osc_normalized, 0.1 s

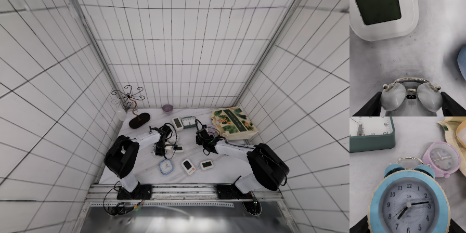R 348 -175 66, 68 -16 -72, -6 -99 16, 80. L 258 155 34, 0 0 -100, -100 8 0, 76. Camera -54 60 800, 65 0 -76, 0 -100 0

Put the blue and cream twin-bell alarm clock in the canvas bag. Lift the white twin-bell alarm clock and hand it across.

[0.024, -0.012, 0.006, -0.015, -0.005, -0.118, 0.16, 0.000, 0.000, 0.000, 0.000, 0.000, 0.000, 0.26]
